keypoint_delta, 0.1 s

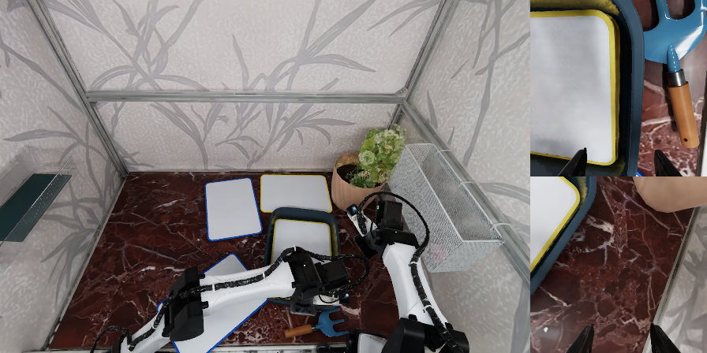R 341 737 429, 14 85 51, 83 -38 40, 44. L 124 784 264, 12 98 16, -10 17 -98, 47. Camera 888, 2 73 69, 100 -2 0

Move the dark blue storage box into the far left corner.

R500500500496502498504498502 L501519501501502494502501503
